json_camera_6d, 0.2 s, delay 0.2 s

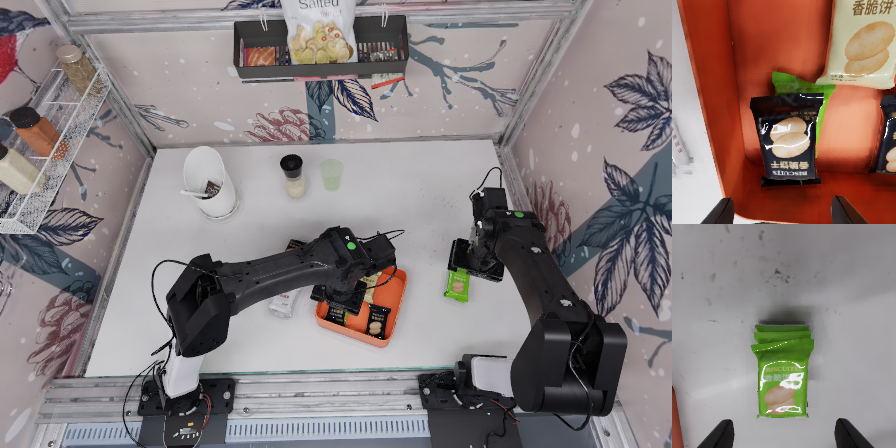R 305 105 821, 6 41 91, 96 24 -17, 60. L 2 177 806, -7 52 85, 94 33 -12, 58. Camera 866, -2 -52 -85
{"right": {"position": [0.305, 0.105, 0.821], "rotation": [0.288, -0.881, 0.375, 0.956, 0.239, -0.173], "gripper": 0.060}, "left": {"position": [0.002, 0.177, 0.806], "rotation": [0.342, -0.791, 0.507, 0.937, 0.328, -0.120], "gripper": 0.058}}

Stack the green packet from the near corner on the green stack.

{"right": {"position": [0.305, 0.105, 0.821], "rotation": [0.287, -0.881, 0.376, 0.956, 0.237, -0.173], "gripper": 0.060}, "left": {"position": [0.009, 0.190, 0.839], "rotation": [0.342, -0.804, 0.487, 0.938, 0.321, -0.128], "gripper": 0.058}}
